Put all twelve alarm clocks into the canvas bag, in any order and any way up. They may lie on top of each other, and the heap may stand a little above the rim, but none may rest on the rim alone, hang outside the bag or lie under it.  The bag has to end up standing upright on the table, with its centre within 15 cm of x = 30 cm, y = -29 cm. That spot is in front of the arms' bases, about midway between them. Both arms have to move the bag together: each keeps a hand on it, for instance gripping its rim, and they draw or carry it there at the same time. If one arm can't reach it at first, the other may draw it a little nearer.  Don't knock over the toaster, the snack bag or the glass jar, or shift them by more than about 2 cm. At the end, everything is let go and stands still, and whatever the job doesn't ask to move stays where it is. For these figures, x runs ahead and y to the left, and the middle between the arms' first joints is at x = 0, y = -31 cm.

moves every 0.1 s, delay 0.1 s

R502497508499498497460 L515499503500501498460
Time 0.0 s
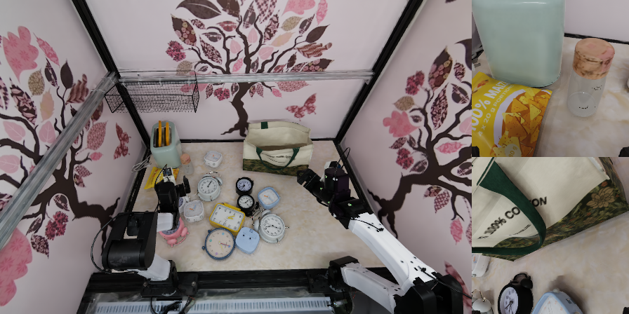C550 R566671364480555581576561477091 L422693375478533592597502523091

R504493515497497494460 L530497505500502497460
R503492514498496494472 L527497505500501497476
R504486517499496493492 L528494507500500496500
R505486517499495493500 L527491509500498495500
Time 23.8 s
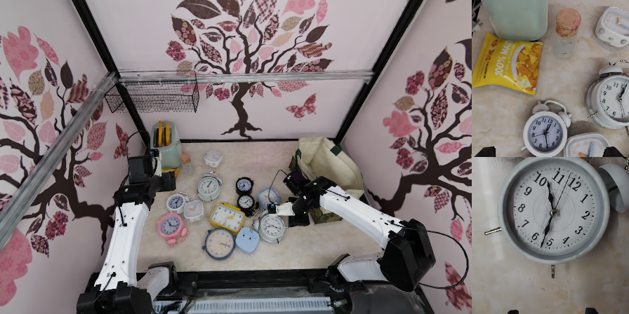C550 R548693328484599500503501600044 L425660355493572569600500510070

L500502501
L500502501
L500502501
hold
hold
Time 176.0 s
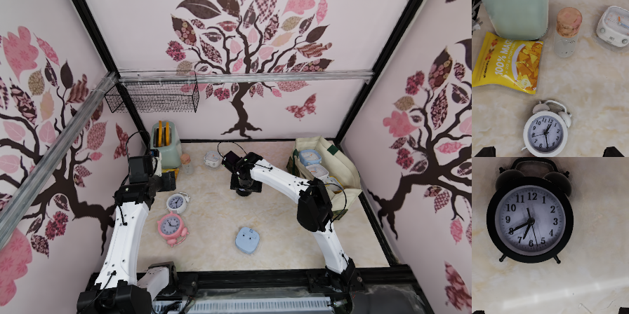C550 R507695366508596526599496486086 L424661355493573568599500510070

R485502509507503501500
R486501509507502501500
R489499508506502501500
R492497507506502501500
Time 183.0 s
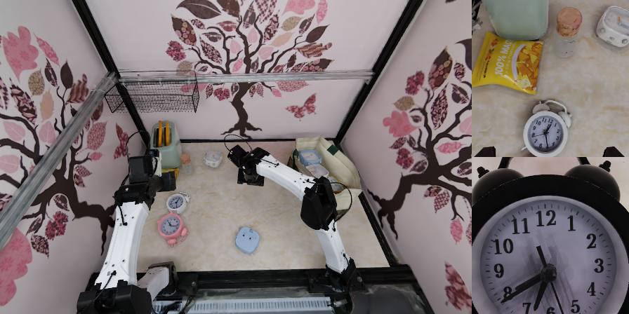C550 R513691373508595531599496487065 L424661355493573568599500510070

R546426496504489504490
R549424495504488505490
R551430492504487504490
R551437490502486503490
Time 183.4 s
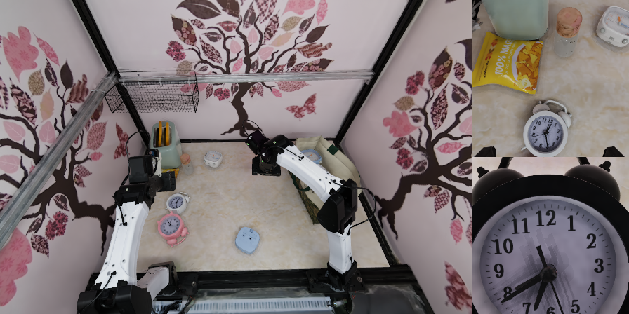C550 R528673373505594533600497495065 L424661355493573568599500510070

R546447490502486504490
R541454491502487504490
R537459490502487505490
R522467491503489505490
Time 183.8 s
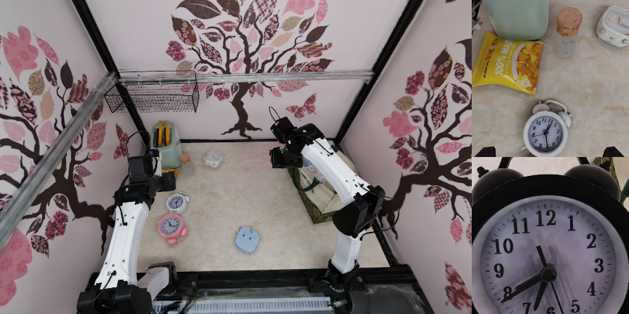C550 R544661373502595532600497503065 L424661355493573568599500510070

R523470492504490505490
R527472492504490505490
R535471492504490506490
R528475493504492505490
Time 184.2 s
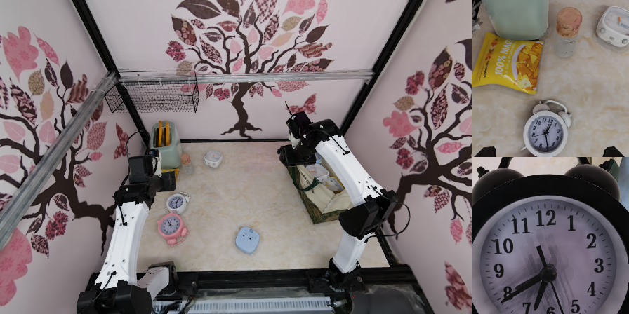C550 R554656372499595530599498510065 L424661355493573568599500510070

R527480491503491505490
R528485491502490505490
R533487490501489506490
R527486492502491505490
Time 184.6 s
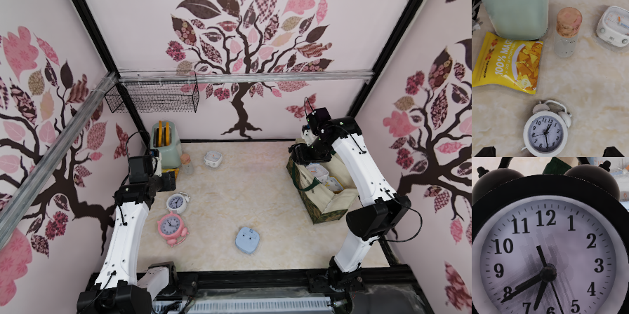C550 R566654372496596528599500514065 L424661355493573568599500510070

R524490490502490505490
R523494489501489505490
R525497488501488506490
R522495490502491505490
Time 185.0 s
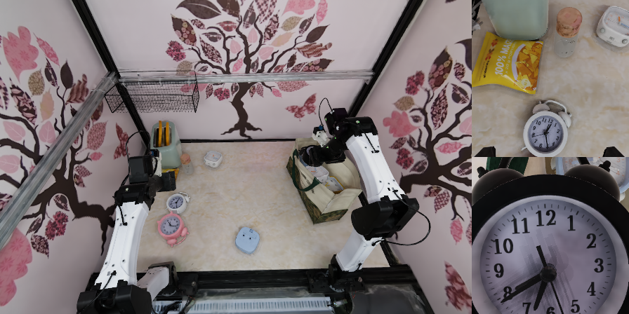C550 R578656371494597523598502519065 L424661355493573568599500510070

R511499490502491505490
R501501491503491505490
R497503492503492505490
R497500496505494505490
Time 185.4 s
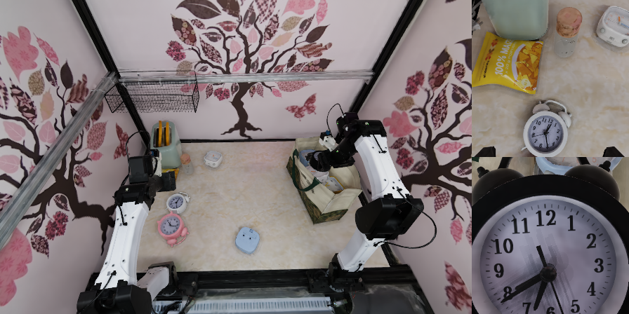C550 R584661368492598517597504524065 L424661355493573568599500510070

R499496500506496505490
R498494500507496505490
R498493500507497504490
R497494499506497504490
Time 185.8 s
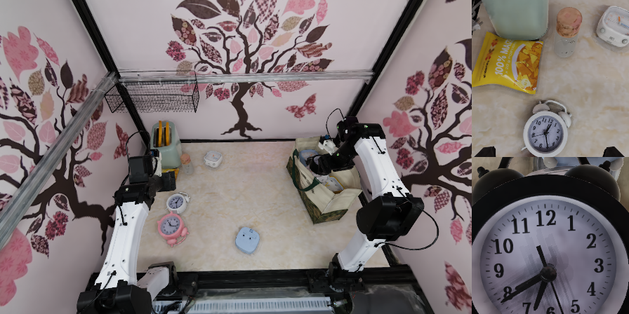C550 R586664367491599514596505527065 L424661355493573568599500510070

R497493500507497504490
R497493500507497504490
R496490500507498505490
R495487501507498505490
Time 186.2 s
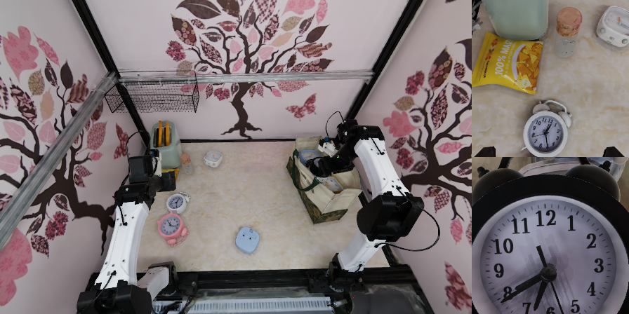C550 R587667366491599512596506528065 L424661355493573568599500510070

R494486502508499505490
R494486501508499504490
R494486501507499504490
R495487501506499504490
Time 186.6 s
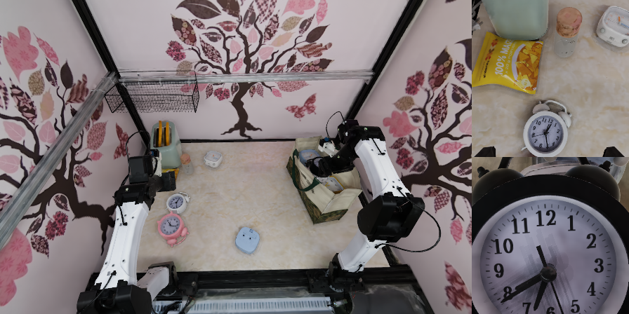C550 R586666367489598514596506529065 L424661355493573568599500510070

R497492501504499503490
R498497502
R499499502
hold
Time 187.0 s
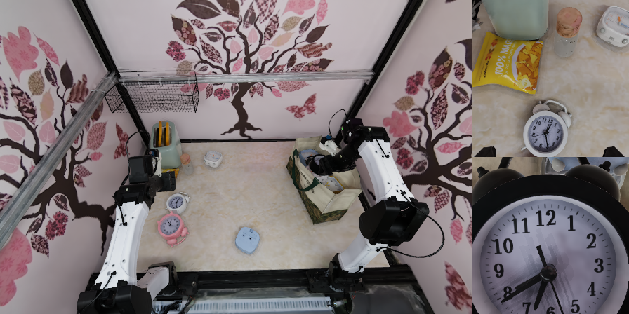C550 R585663367486597518595508530065 L424661355493573568599500510070

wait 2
R500503500
R501506500
R500508500
R500510499
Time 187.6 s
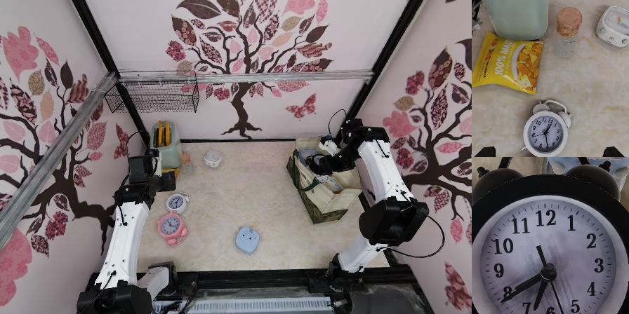C550 R585664367486597518595508530065 L424661355493573568599500510070

R500510499
R500508499
R500508500
R501508501
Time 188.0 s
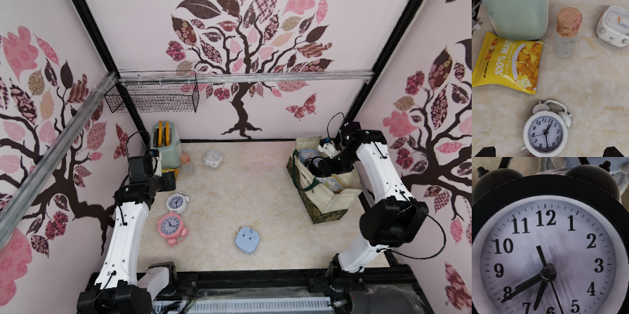C550 R585667367486597518595509530065 L424661355493573568599500510070

R500508500
R500509500
R500509500
R500508499
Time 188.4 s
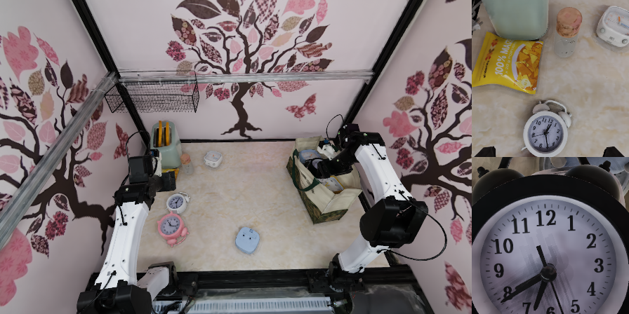C550 R585670367486597518595508530065 L424661355493573568599500510070

R500508500
R500509500
R500509500
R500509499
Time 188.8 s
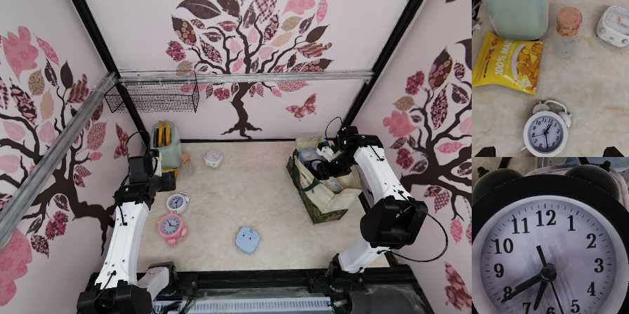C550 R585672367486597518595508530065 L424661355493573568599500510070

R500509499
R500508499
R500509499
R500509500
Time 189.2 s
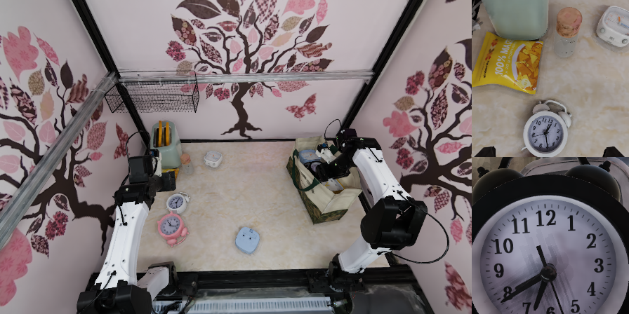C550 R585675367486597518595508530065 L424661355493573568599500510070

R500510499
R500508499
R500507498
R500506497
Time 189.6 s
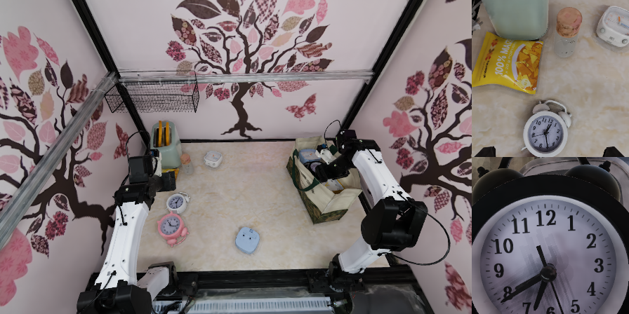C550 R585676367486597520595508530065 L424661355493573568599500510070

R500506496
R500506496
R500506496
R500500500500500500490
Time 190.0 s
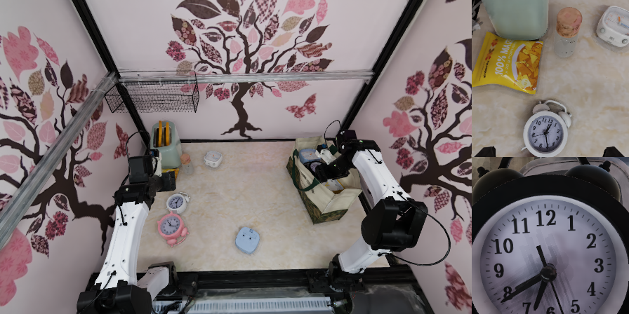C550 R585676368486597521595507530065 L424661355493573568599500510070

hold
hold
hold
R500500500500500500514
R500500500500500500514
